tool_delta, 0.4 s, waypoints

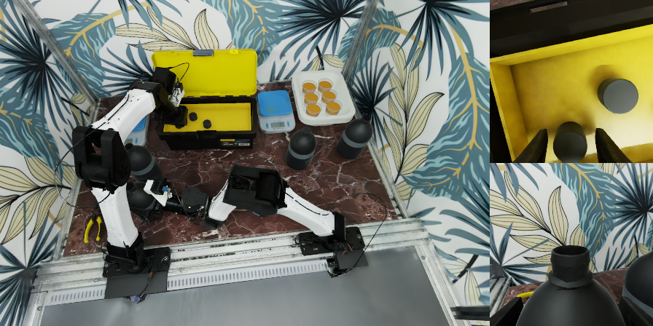R -340 715 320, -96 -20 19, 19 0 98, 89. L -259 729 614, 7 93 35, 98 0 -19, 44. Camera 852, -2 86 51, 100 2 0

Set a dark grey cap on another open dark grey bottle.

R496500499500498500501 L500500502500500500499
